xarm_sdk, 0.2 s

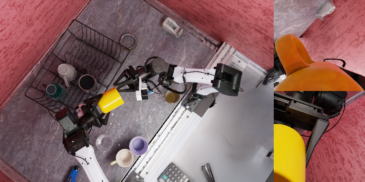R 305 -58 300, 42 90 12, 40 -31 86, 37. L 312 28 257, -5 -90 -44, 68 -35 64, 82. Camera 138 38 1352, 9 -12 -99, -80 -60 0
right.set_servo_cartesian([304.8, -57.6, 300.3, 82.0, -29.5, 158.7])
right.set_gripper_position(336)
left.set_servo_cartesian([312.4, 28.4, 257.1, 124.3, 38.9, 20.0])
left.set_gripper_position(737)

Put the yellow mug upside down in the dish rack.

right.set_servo_cartesian([292.1, -95.2, 289.3, 86.5, -31.9, 158.3])
right.set_gripper_position(344)
left.set_servo_cartesian([333.2, 43.9, 255.3, 128.5, 26.0, 22.3])
left.set_gripper_position(366)
